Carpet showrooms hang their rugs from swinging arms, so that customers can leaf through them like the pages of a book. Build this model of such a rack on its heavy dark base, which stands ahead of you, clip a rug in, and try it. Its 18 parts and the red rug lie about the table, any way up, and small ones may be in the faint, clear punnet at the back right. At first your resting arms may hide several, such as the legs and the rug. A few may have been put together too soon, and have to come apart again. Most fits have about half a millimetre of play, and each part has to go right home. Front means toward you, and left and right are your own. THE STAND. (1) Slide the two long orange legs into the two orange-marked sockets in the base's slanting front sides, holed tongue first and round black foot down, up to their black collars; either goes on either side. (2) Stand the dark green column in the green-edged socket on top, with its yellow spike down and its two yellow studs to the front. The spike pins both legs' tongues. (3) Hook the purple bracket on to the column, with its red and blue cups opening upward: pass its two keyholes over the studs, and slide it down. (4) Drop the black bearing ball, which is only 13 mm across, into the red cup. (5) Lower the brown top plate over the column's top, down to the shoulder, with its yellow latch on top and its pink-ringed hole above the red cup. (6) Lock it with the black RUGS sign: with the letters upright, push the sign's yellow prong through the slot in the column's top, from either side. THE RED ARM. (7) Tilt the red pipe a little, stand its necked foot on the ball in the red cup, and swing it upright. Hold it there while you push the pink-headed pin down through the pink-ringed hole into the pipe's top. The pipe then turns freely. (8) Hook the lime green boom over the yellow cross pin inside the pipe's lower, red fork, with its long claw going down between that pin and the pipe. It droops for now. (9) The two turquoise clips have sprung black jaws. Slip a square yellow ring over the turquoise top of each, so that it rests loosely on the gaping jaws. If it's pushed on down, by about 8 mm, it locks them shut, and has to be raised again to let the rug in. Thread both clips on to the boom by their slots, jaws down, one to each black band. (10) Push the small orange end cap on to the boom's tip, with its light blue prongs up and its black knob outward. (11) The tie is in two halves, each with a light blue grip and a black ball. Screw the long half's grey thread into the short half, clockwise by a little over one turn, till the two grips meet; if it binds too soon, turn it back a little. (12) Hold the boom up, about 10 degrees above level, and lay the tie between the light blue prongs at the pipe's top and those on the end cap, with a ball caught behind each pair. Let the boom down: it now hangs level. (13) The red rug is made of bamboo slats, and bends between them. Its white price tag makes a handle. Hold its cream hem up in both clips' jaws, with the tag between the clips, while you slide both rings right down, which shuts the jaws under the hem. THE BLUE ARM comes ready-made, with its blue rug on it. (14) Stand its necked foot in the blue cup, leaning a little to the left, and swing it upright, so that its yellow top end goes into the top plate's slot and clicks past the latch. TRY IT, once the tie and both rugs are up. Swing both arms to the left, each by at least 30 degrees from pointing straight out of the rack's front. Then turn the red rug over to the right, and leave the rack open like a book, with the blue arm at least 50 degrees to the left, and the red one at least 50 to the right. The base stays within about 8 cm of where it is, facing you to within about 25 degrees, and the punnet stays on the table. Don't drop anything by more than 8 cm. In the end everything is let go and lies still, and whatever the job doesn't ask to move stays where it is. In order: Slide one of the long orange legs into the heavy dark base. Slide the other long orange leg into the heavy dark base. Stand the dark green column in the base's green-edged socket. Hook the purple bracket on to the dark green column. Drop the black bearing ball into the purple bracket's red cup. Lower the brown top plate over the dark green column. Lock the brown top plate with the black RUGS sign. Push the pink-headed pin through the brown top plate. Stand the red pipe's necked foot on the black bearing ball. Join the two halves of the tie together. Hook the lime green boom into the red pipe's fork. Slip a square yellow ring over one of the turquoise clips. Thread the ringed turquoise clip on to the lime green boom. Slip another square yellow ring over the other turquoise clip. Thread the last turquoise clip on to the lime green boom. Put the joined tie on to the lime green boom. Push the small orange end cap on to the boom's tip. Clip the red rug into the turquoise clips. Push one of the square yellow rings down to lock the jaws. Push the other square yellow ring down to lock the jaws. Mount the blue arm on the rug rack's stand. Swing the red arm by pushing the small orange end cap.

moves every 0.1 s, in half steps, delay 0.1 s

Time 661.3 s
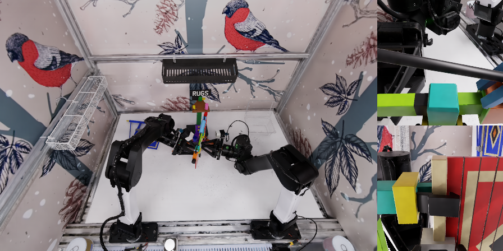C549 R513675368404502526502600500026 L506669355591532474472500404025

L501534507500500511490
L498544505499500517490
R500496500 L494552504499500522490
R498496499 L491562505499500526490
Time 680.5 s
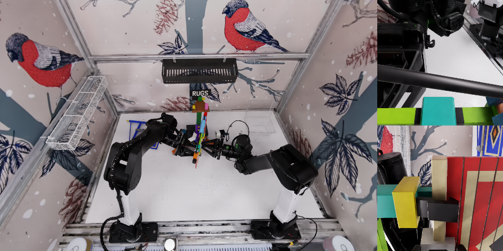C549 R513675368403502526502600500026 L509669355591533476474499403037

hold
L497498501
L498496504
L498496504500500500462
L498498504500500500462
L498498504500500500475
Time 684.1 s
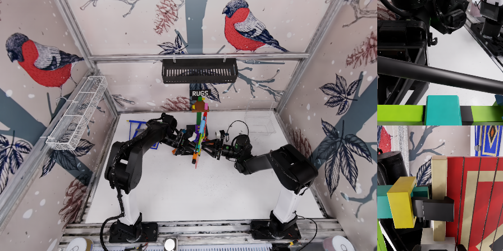C549 R513676368403503526503600499026 L509671356591533476475499403026

R500492500 L485578495492496532490
R500492500 L483580494492496532490
R500492500 L480586495492496533490
R500492500 L480592495490496537490
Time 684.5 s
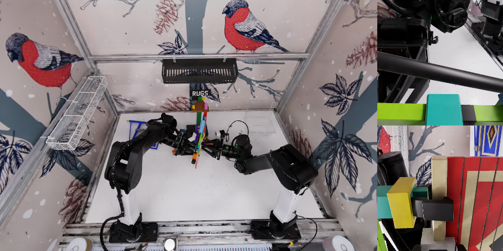C549 R513676368404503526503600499026 L509671356591534476475499403026

R500492500 L480596495491496540490
R500492500 L481596494491496540490
R500492500 L478596495491496540490
R500492500 L477596496491496540490
R500492500 L477596496491496540490
R500492500 L477596496492496538490
R500492500 L477596496492496538490
R500492500 L479596497492496538490
R500492500 L480596495492496538490
R500492500 L478596495492496538490
R500492500 L478596495491496540490
R500492500 L476602494490496542490
R500494500 L475608493489494543490
R500494500 L473612492488494545490
R500494500 L472616490488494547490
R498494499 L469622491488494552490
R498494499 L467626490487494553490
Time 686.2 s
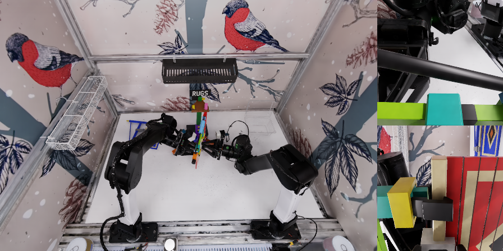C549 R513676368404503527503600499025 L509671356592532476476498403026

R498494499 L467626490487494553490
R498494499 L467626490487494553490
R498494499 L467626490487494553490
R498494499 L467626490487494553490
R498494499 L467626490489494554490
R498494499 L467626490489494554490
R498494499 L467626490489494554490
R500494500 L467626490489494554490
R498494499 L467626490489494554490
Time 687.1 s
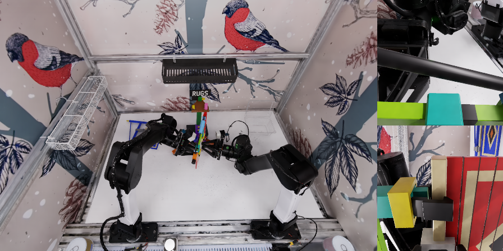C549 R513676368404503527503600499025 L509671356592532476476498403026

R500494500 L467626490489494554490
R500494500 L468618492489494550490
R500494500 L470608493490494546490
R498494499 L472600494492494542490
R498494499 L475592491492496538490
R500494500 L477582492493496534490
R500494500 L480574491495498531490
R498494499 L483566490496498529490
R500496500 L484558491497498525490
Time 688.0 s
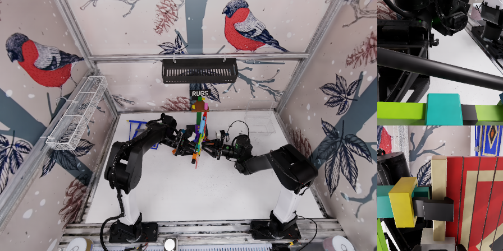C549 R513676368404502527502600499025 L509671356592531476476498403026

L487552490499500522490
L489544491500500520490
L492536490502500516490
L493530490501500513490
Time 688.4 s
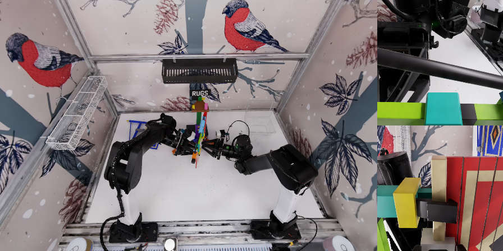C549 R513675368404501527501600500025 L509670356593529476476499403026

L495524491501500512490
R500506500 L495516491503500508490
R500506500 L494518493504500511490
R500508500 L494520493504500511490
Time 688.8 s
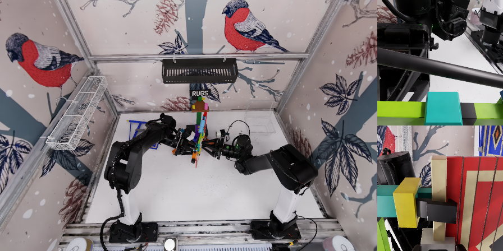C549 R513674368404501527501600500025 L509669356593528476476499403026

R500508500 L495522491503500512490
R500508500 L495522491503500512490
R500508500 L495522491503500512490
R500508500 L494522493503500512490
R500508500 L494522493503500512490
R500508500 L496518494502500510490
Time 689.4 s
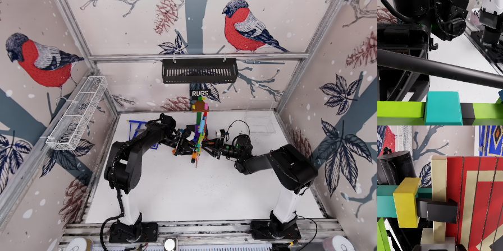C549 R513674368403501526501600501025 L509670356593528476475500403026

R502506501 L496516494500500509490
R502504501 L497514497500500509490
R503500503 L498512499499500506490
R503500503 L498510499
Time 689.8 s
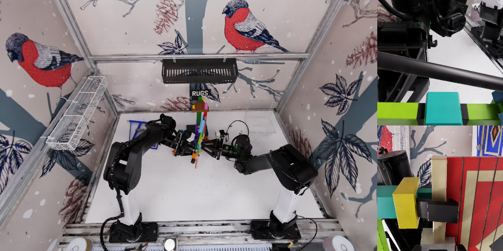C549 R513675368403502525502600500025 L508670355592530476475501403026

R503500503 L498508499
R503500503 L498508499
R503500503 L497504497499500502490
R503500503 L495500496500500500490
R503500503 L495500496500500500515
R503500503 L495500496500500500515
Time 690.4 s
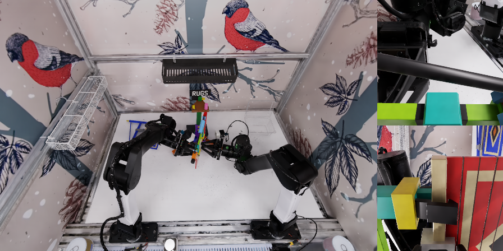C549 R512675368403502525502600500025 L508671355592531477475502403026

L497500497498500499513
R503502503 L497494497
L499494497
L499494497
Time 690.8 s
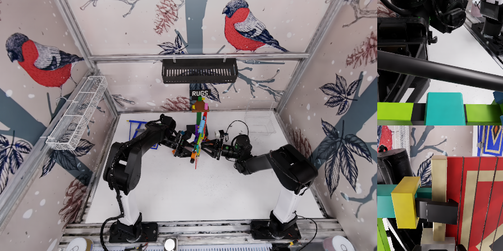C549 R512675367403502524502600500025 L508671355592532477475502403039

L489490500
L477488503
L467484505
L462480511
R500508500 L470478513
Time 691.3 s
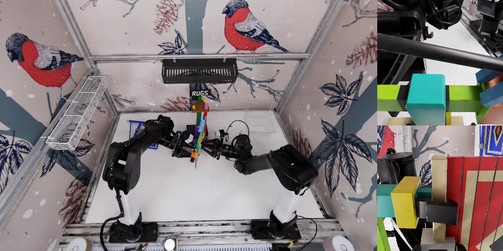C549 R512673367403500525500600500025 L505671355591534477475502403039

R498522499496500494490 L479472512497500492500
R498528499494498493490 L484468510498500490500
R499528497494498493490 L485468513499500488500
R499526497494498493490 L487468514499500488500
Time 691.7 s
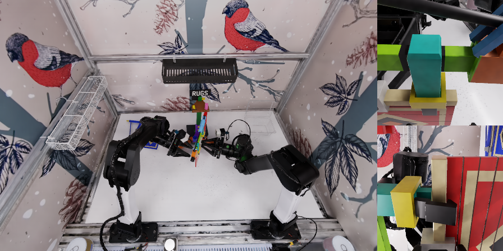C549 R513672368403498526499600503025 L500671355590536476474501404039

R499524497494498493490 L489470515499498488500
R499522497494498495490 L489470515499498488500
R499516497495498498490 L489470515499496488500
R499512497 L494472517497496488500
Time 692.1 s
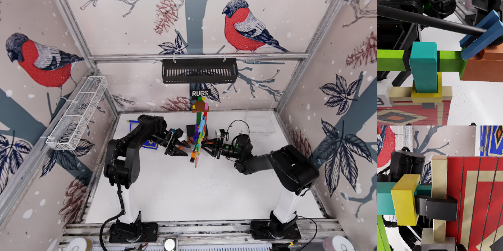C549 R513673368403501526501600501025 L497669355590536475473501404039

R498510499 L500474515496496489500
R500508500 L504476515496496489500
R500506500 L504478515499496488500
L506478516499496488500
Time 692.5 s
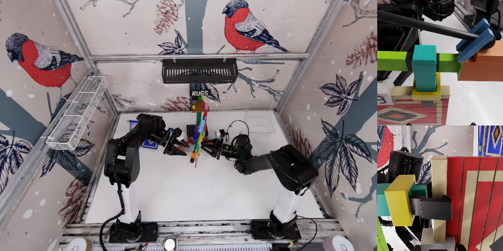C549 R512674368403502526502600501026 L496669355590536474472500404039

L505478518499496488500
L504480515499494488500
L504482511498496490500
L505486504497496492500
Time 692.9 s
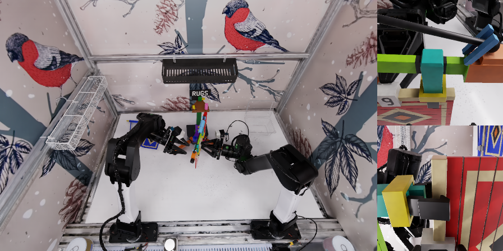C549 R512675368403502526502600500026 L496667357591534475473501404039

L504490502498498495500
L502496501
hold
hold
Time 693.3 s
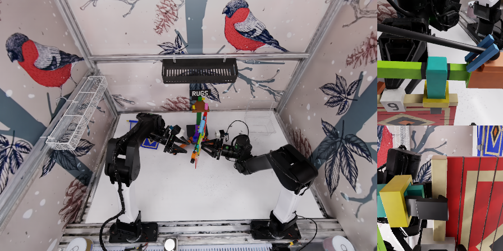C549 R512675368403502526502600500026 L497666357592531476474502403039

hold
hold
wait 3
L516504498499502502500
L528506495497504501500
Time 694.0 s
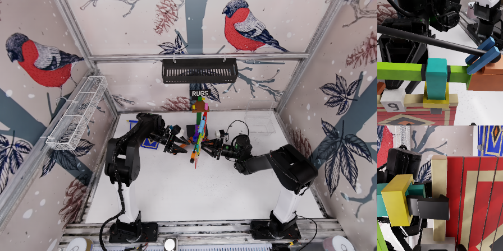C549 R512675368403502526502600500026 L497666358592531476474501403039

L528506495
L534506493
L533508495500504500500
L531508494499504497500
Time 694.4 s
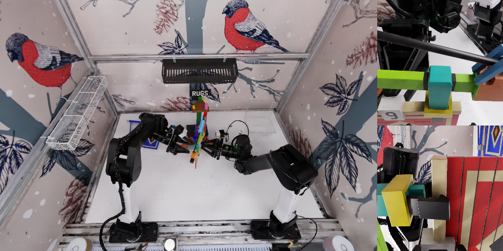C549 R512675368403501526502600500026 L500667357591532475473499404039

L526502496
L522504495
L522506495
L519506493
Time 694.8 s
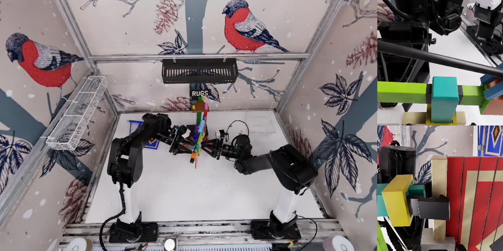C549 R512675368403501526502600500026 L503667357591531474473498404039

L521502492
L521498492
L518496490505504498500
L514490493508504497500
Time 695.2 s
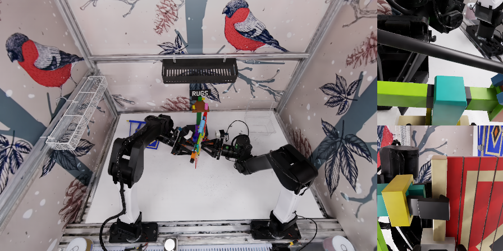C549 R512675368403501526502600500026 L505670357591531473473496404039

L509486495508502497500
L508486497508502497500
L506486496508502497500
L507486494508502497500
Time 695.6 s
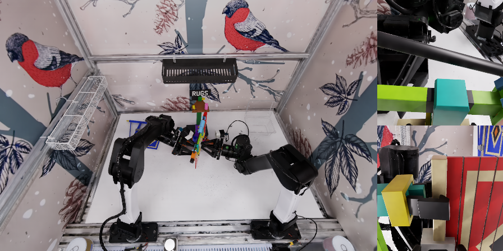C549 R512675368403501526502600500026 L506670357591531472472496404039

L507486494508502497500
L504486495505502498500
L502490496
hold
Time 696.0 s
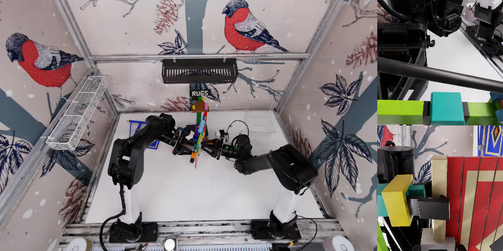C549 R512675368403501526502600500026 L507669356591531473471499404039

hold
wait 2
L498500499500500500461
L500500500500500500461
L500500500500500500475
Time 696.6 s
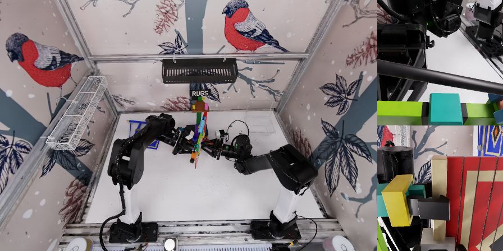C549 R512675368403501526501600500026 L507668356591531472471499404025

L500500500500500500475
L500500500500500500475
L498508499501500503490
L496518500499500506490
L496526500500500509490
L494534499499500513490
L491542500500500515490
L491550500498500519490
L489558500499500522490
L487564501498500523490
L485568500497500525490
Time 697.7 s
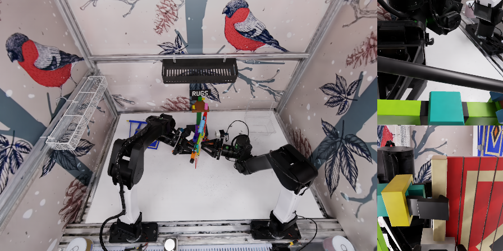C549 R512675368403502525502600500026 L507670356591532472471499404025

L484574502496500529490
L482580501495500531490
L482584501496500533490
L482588501496500533490
R500496500 L480594500495500535490
R501496498 L479600502496500538490
R499496497 L478604501495500540490
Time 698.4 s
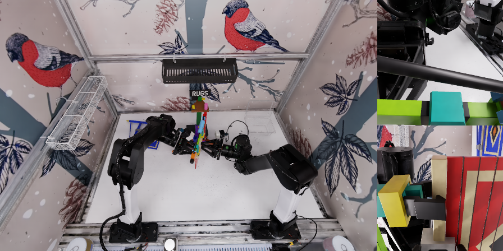C549 R512675368403502525502600499026 L507670356591532473471499404025

R499496497 L478604501495500541490
R499496497 L478604499495502540490
R499496497 L478604501495502540490
R499496497 L478604501495502540490
R501496498 L478604501495502540490
R501496498 L478604499495502540490
R501496498 L478604501495502540490
R501496498 L478604501495502540490
L478604501495502540490
L478604501495502540490
L478604501495502540490
L478604501495502540490
L478604501495502540490
